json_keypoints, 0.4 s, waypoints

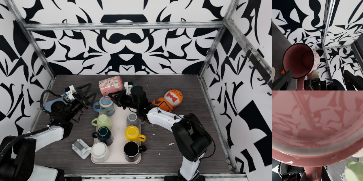R 380 65 224, 44 88 -18, 3 -22 -97, 15. L 395 161 256, 79 -60 12, -13 2 99, 94. Camera -118 -64 897, 62 -1 -78, -1 -100 0
{"right": {"points": [327.5, -40.5, 246.5, 379.6, 68.9, 241.6, 380.7, 61.1, 207.1]}, "left": {"points": [299.8, 232.9, 241.5, 387.2, 162.4, 312.5, 402.5, 159.8, 199.6]}}

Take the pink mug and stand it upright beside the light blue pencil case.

{"right": {"points": [324.4, -33.6, 260.1, 381.5, 72.4, 262.0, 383.3, 69.9, 242.3]}, "left": {"points": [302.8, 227.5, 251.0, 386.0, 157.8, 327.5, 404.6, 150.0, 215.3]}}
